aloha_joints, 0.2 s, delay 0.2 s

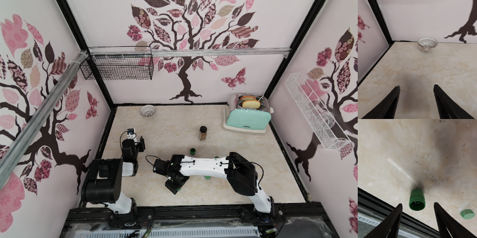R joints 71 124 97 -63 0 24, 133 84 44, -1 -1 -100, 73 -68 0, 62. L joints 2 90 21 47 -4 -1, 387 325 98, 92 9 -37, 9 -100 -2, 62. Camera -125 74 890, 64 -1 -77, -2 -100 -1
[0.042, 1.576, 0.367, 0.817, -0.075, -0.020, 0.68, 1.242, 2.168, 1.685, -1.100, 0.005, 0.419, 0.68]

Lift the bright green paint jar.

[0.042, 1.576, 0.367, 0.817, -0.075, -0.020, 0.68, 1.244, 2.172, 1.665, -1.070, 0.005, 0.428, 0.68]
